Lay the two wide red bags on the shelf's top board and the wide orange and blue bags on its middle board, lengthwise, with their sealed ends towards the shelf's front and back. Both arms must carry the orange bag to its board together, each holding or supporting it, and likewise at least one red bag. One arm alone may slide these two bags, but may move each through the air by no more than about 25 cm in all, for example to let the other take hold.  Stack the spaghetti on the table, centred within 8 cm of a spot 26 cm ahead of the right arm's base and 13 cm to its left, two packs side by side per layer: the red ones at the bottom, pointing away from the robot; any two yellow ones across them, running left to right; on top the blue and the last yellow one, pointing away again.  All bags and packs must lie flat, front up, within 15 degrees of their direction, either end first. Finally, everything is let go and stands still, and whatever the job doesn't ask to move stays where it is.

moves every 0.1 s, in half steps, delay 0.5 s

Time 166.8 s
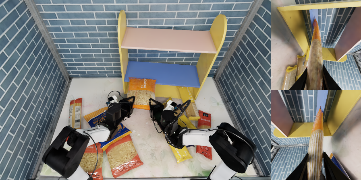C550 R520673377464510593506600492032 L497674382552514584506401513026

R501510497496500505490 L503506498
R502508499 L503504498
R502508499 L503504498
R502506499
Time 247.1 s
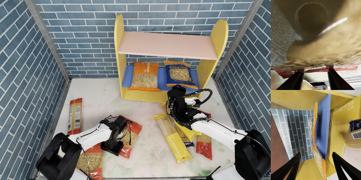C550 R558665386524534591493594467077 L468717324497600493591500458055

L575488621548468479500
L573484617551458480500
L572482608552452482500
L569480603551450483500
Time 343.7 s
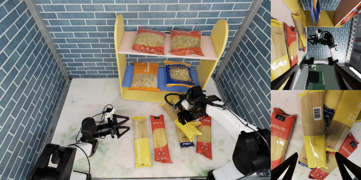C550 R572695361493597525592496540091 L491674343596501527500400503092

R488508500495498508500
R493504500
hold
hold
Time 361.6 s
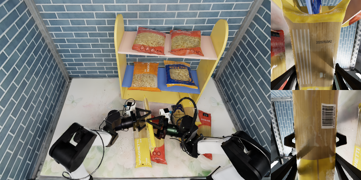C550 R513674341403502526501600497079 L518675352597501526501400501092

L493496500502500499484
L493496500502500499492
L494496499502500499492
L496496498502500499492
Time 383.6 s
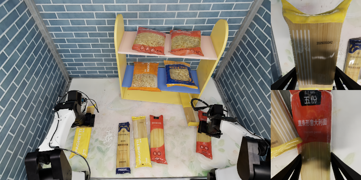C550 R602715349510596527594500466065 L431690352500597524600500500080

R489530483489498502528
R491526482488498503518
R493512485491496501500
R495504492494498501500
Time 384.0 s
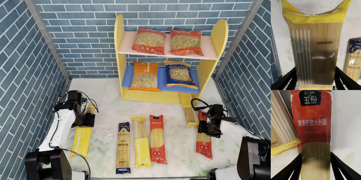C550 R602715349510596527594500466065 L431690352500597524600500500080

R497498492493498500500
R500494496494498501500
R502490499
R503486505
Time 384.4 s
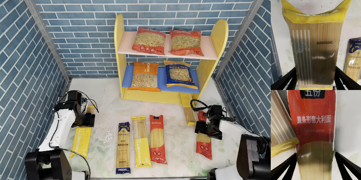C550 R602717348509597525594500467091 L431690352500597524600500500080

R503484508
R503484508499498498492
R503486508499500498492
R503490505499500498484
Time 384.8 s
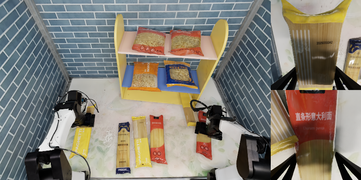C550 R601717347508597523594500467091 L431690352500597524600500500080

R503490505500500500484
R502492503500500500484
R500494504500500500484
R500494504500500500484
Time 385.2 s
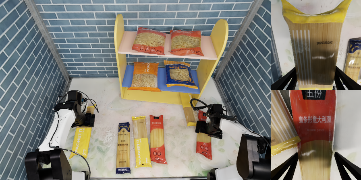C550 R601716348508597523595500468086 L431690352500597524600500500080

R500498504500500500484
R500500504500498500484
R499504506500498500484
R498506504498498501484
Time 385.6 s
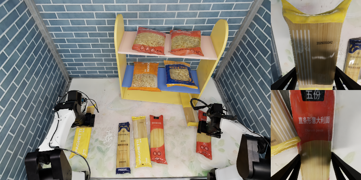C550 R602715348509597523595499467068 L431690352500597524600500500080

R498516501496500500484
R497516499496500500484
R498520497496500500484
R497524492493500500484
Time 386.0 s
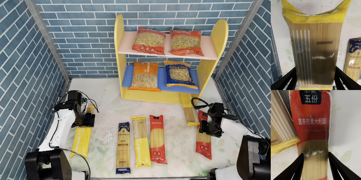C550 R602713348509597523594499467053 L431690352500597524600500500080

R501524490493500500484
R502526487492500498486
R501528483490500499489
R500528481487500498492
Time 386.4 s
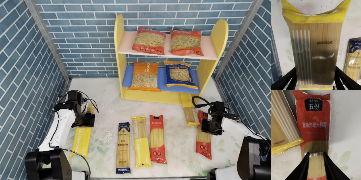C550 R602711350508596525595501467031 L431690352500597524600500500080

R501530478487500498495
R500528477487500498500
R500528477487500498500
R500528477487500498500
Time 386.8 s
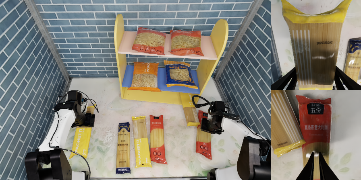C550 R602711351508596528595502468007 L431690352500597524600500500080

R499522472486500500540
R498518471486500500540
R495510461482500502540
R486500459482500504540
R487488461487500501540
R487474468494500501526
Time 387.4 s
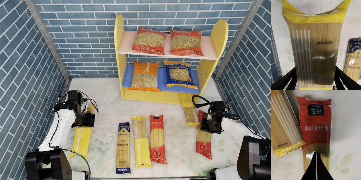C550 R602711352508596528595502468007 L431690352500597524600500500080

R486466473500500500510
R486468473
R486476473
R486482473
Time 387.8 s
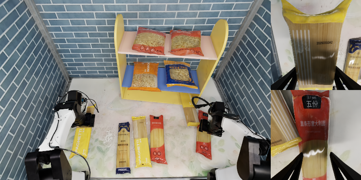C550 R602712348509597522594499467073 L431690352500597524600500500080

R490488476
R490490480498500501500
R493494485
R494496487
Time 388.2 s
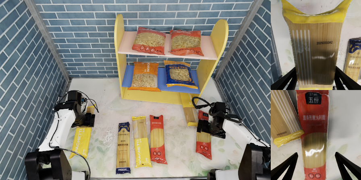C550 R601708345508597523595499468091 L431690352500597524600500500080

R494500487
R494502487
R495502489
R496502490
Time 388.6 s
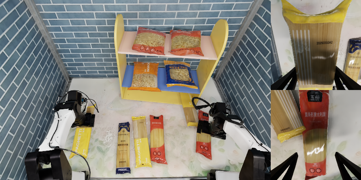C550 R600706343508597523595500468091 L431690352500597524600500500080

R499500494
R500500496
hold
hold
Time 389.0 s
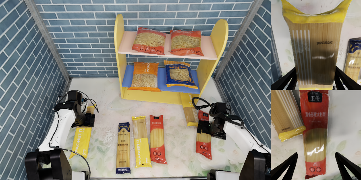C550 R599705343508597524595500468091 L431690352500597524600500500080

hold
hold
R499506506
R498512508503502498500
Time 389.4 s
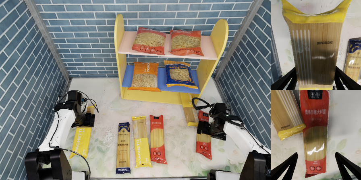C550 R599705342508597523595500468091 L431690352500597524600500500080

R499526517506502499500
R501538528508500497500
R506548532506500499500
R506554532
R506550525503500498500
R507542519503500498500
R507530519
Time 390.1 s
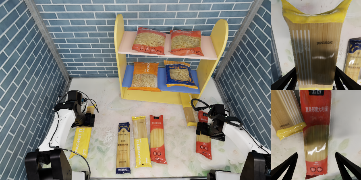C550 R598708342508597523595500468091 L431690352500597524600500500080

R507522515502500499500
R507514515
R507508512
R505508508
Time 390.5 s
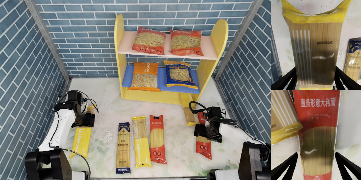C550 R598716343507597522595500468091 L431690352500597524600500500080

R505508508
R507508507
R507508507
R504508507
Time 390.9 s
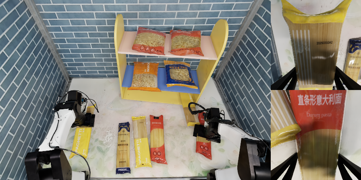C550 R598718344507597522595500468091 L431690352500597524600500500080

R503508505
R502508503
R504508502
R503506501497500499492
R503506501497500499492
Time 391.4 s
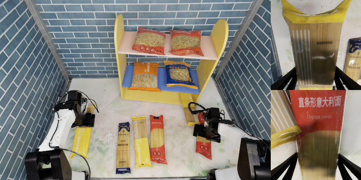C550 R598718344508597523595500468091 L431690352500597524600500500080

R502506499497500499484
R503504498497500499484
R502504499497500499484
R501504497497500499484
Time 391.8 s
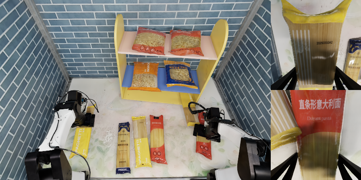C550 R598718345508597523595500468090 L431690352500597524600500500080

R501504497497500499492
R502504496497500499492
R503504498497500499492
R502504496
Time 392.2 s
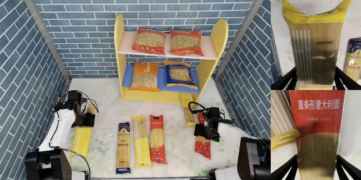C550 R599718345508597523595500468080 L431690352500597524600500500080

R501504497
R501504497
R501504497
R501504497
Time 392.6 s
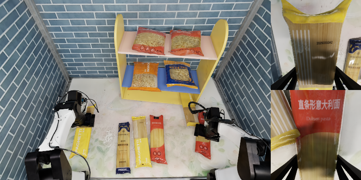C550 R599718345508597523595500468079 L431690352500597524600500500080

R508502495
R515500491497496499490
R527494483496494500490
R541488475496494500490
R544470465491500501490
R540452459489502502490
R525418468493502500490
R516388481
R489380505510498496490
R473380524519498493490
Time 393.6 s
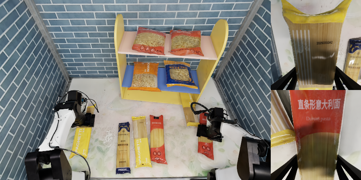C550 R603718344507597522595500470079 L431690352500597524600500500080

R429408523520496495490
R393434517518496496490
R365452511515494498490
R358460510516494499490
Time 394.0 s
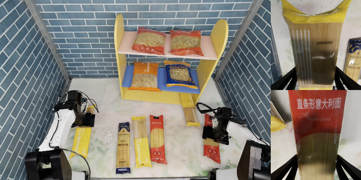C550 R606712337505599513595500467079 L431690352500597524600500500080

R357462513518492498490
R358462518519490500490
R368472530520490502490
R378480538524490504490
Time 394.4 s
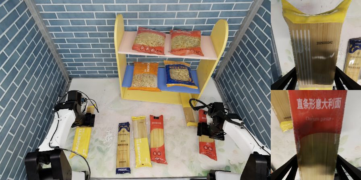C550 R593703338505599516597499476079 L431690352500597524600500500080

R411502546526498508490
R435516550530502510490
R466526547526506508490
R491538534521506503490
